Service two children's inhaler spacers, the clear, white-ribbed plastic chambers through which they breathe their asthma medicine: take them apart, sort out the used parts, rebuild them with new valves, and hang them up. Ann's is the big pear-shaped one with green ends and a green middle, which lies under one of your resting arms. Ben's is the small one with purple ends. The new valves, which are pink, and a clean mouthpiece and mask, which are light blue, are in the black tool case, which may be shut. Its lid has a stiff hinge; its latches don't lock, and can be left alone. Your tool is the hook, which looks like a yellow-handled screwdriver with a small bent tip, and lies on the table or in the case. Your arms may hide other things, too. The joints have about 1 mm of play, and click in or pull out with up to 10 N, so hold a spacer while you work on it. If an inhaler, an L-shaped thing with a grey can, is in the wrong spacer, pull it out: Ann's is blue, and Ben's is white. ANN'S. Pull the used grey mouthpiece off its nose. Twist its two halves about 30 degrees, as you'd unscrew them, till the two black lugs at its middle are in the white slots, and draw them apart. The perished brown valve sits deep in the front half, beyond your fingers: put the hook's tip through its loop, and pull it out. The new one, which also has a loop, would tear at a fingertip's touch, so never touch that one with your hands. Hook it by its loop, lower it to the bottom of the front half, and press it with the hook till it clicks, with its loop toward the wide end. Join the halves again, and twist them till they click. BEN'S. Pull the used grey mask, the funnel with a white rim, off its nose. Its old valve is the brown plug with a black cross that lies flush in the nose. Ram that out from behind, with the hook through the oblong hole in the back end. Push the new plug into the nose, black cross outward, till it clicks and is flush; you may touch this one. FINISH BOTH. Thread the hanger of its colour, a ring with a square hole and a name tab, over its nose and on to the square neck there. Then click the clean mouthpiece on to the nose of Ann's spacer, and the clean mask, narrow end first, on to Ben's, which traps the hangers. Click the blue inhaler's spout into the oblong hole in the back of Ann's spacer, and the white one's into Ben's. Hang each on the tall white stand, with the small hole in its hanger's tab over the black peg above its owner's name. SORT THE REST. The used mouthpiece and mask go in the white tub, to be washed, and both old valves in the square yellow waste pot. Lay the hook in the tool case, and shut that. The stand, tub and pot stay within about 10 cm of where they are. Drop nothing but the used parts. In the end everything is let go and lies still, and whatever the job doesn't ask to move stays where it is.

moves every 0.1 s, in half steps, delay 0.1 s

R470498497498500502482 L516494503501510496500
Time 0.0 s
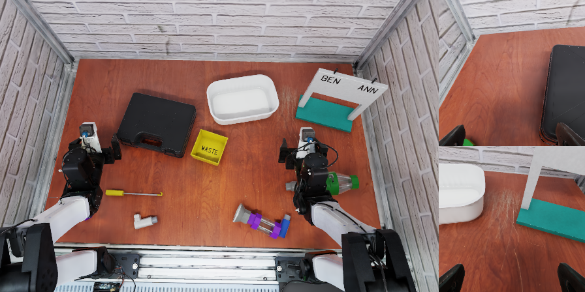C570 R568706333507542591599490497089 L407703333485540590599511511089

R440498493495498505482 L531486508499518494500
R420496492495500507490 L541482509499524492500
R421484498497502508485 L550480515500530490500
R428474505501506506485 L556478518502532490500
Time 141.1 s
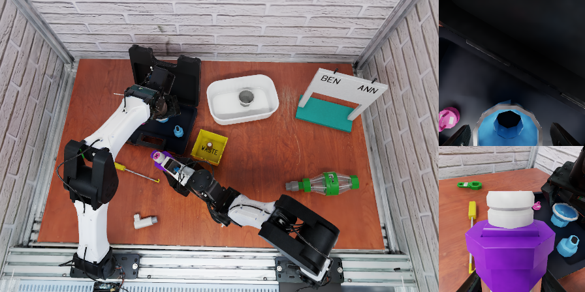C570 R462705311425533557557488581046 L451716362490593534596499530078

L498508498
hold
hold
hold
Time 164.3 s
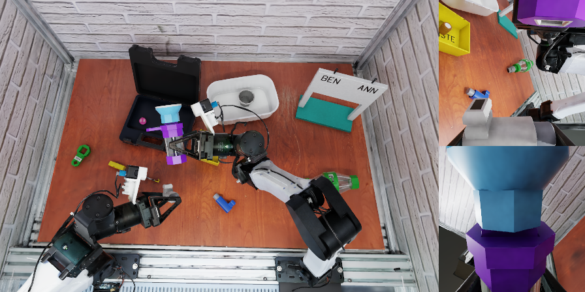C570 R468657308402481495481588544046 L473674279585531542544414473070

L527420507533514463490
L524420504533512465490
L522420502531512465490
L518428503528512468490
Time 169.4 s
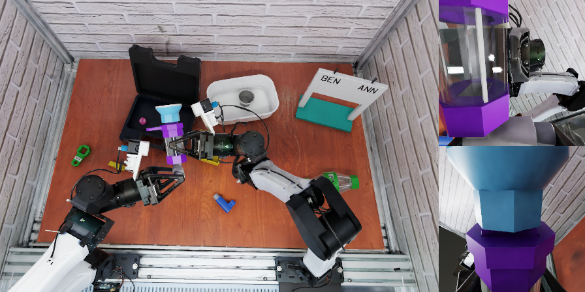C570 R468657309402481495481588544046 L478658290594504535519411459070

L497494516
R497500495 L497492518
R497500495 L496488520
R499502496 L494488519504496501490
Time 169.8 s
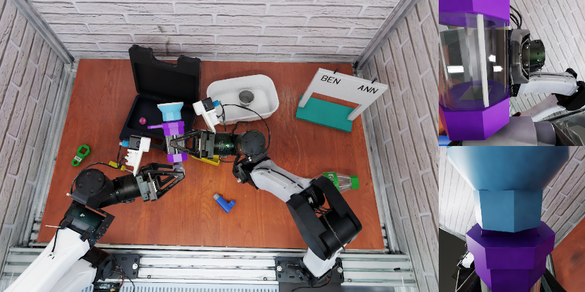C570 R469657310402480497481588544046 L478658292595504532518410459070

R497502491 L495490515506494501490
R496502491 L496490513506492499490
R496502491 L494490513506492499490
R496502491 L494490513506492499490
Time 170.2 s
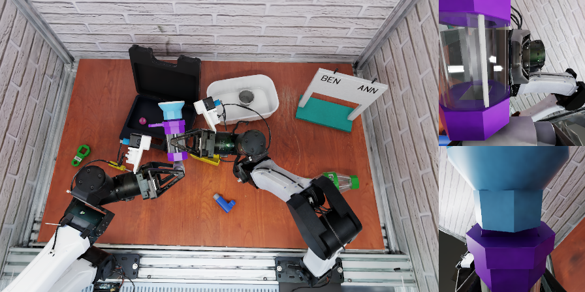C570 R469657311402480498481588544046 L478658292595505531518410460070

R497502491 L496490513506492499490
R497502491 L494490513506492499490
R497502491 L496490513506492499490
R497502491 L496490513506492499490
R497502491 L496490511506492499490
R497502493 L496490511506492501490
R497502493 L496490511506494501490
R497502493 L496490511506494499490
R499502496 L497494508
hold
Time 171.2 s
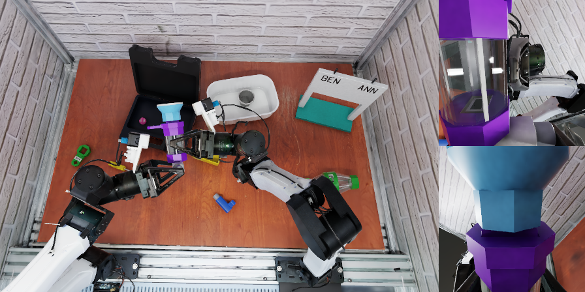C570 R468657309402480496481588544046 L478657293594504533519411458070

hold
hold
L499502496
L500506490
L500506490498498500517
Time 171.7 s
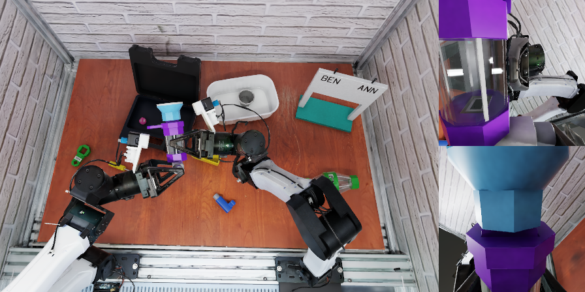C570 R468657309402480496481588544046 L478657293594504534519412457070

L500506490498498500517
L500506490498500500515
L502514488
L502516488
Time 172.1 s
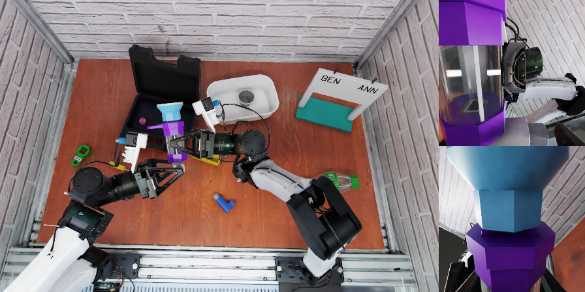C570 R468657309402481496481587545046 L477656294593503536519412457086

L502514488
L476514477
L449510468498506502500
R499500504 L426508460496506501500
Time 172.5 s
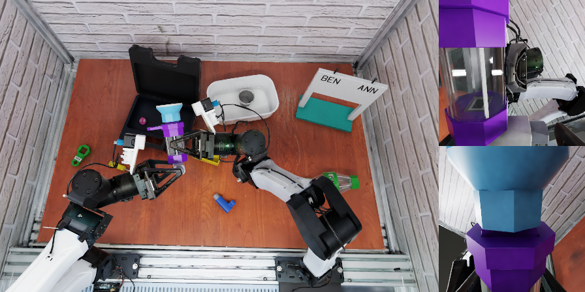C570 R468657309402481494481587545046 L473656293592502539520412457086

R523508516501516492490 L452510461493512503500
R550512537507536485490 L492534454483524505500
R576508550514548480490 L520556459474530508500
R593484561524556480490 L522560465472528507500
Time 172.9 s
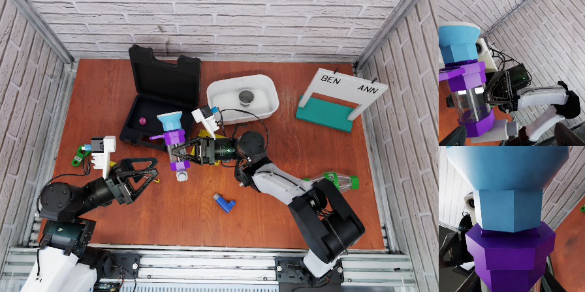C570 R472665306400492496491591541046 L464649292589496546522417449086

R595472568532562481490 L522556467473526505500
R594482566530562479490 L520552469473526505500
R594494564529562477490 L517546473475522504500
R598498566527562474490 L513530474481518503500
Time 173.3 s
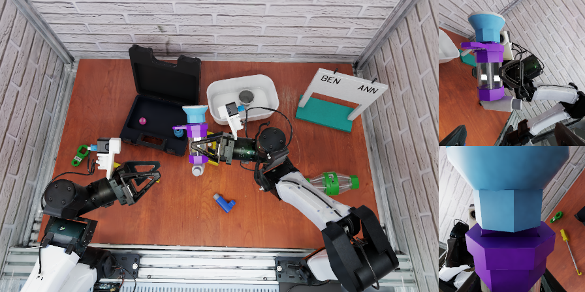C570 R484662312401499515507586551046 L465653291591499542522415453086

R602496567527562472490 L510520479487514502500
R604490565529562473490 L505508485494510501500
R605488562529562473490 L503500492
R607490558529560473490 L501498496
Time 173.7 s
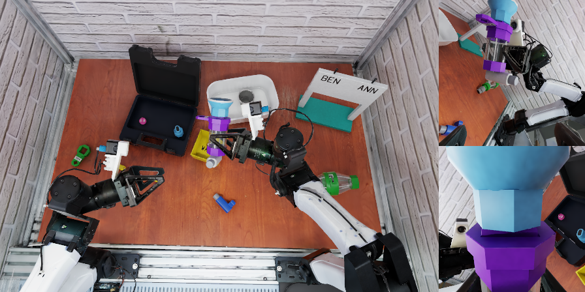C570 R499664320409510541533577554046 L466657289593504535519411458086

R609490558530560471490 L500496500
R612490557530560471490 L500496502
R614488555530560469490 L499496504
R614486553530560469490 L499496504
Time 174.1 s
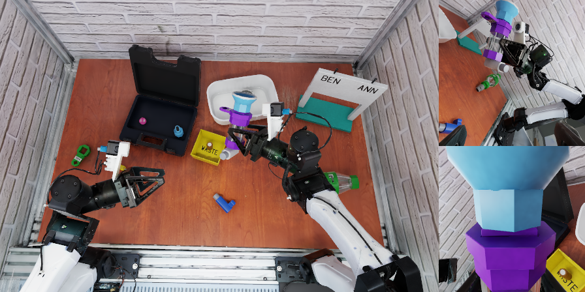C570 R511666325421516559552568551046 L467657289594504535519411458086

R616482553530560469490 L500496502
R619480552530560469490 L500496502
R621478550530562469490 L499496504
R622476546530562469490 L500496502
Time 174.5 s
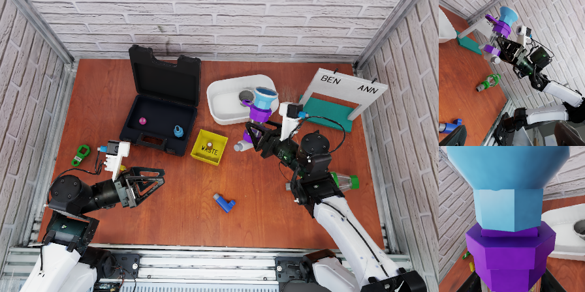C570 R527669332441522578574553541046 L467657289594504535519411458086

R622472544532560469490 L500496502
R624466545534560470490 L500496502
R626458545538560468490 L500496502
R626446545540562469490 L500496502
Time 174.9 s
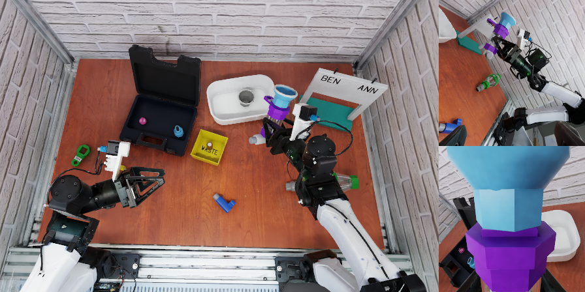C570 R539673337460524589587540528046 L467657289594504535519411458086

R624444545542562469490 L500496502
R626446543542562469490
R627450541540562469490
R629446538540562471490
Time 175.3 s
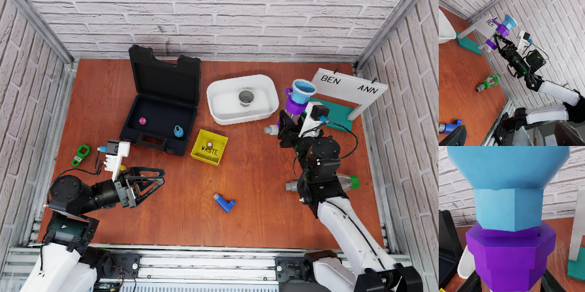C570 R553673342484519597596524512046 L467657289594504535519411458086

R622438532542560471490
R613436524541554475490
R601436516538550478490
R578436508533538486490
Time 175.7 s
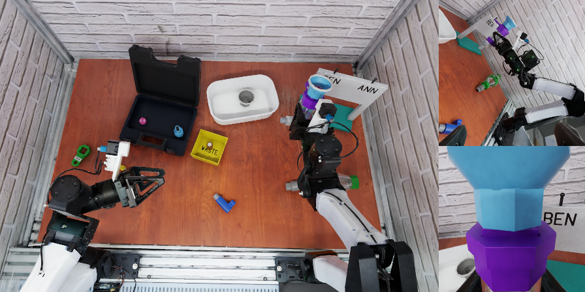C570 R568673349507509599599508492046 L467657289594504535519411458086

R568440504528534489490
R564448503526530490490
R564456503522530490490
R562460505520530491490
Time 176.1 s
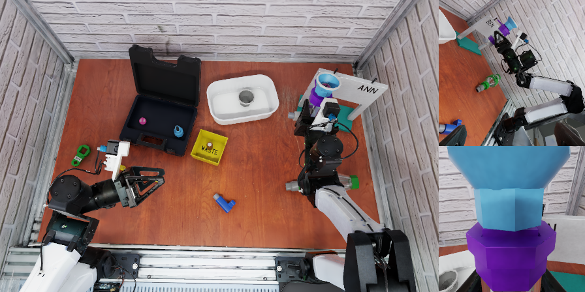C570 R572672350514505599599504486046 L467657289594504535519411458086

R557458502521528494490
R555454502521526494490
R557454502521526494490
R557452502521526494490
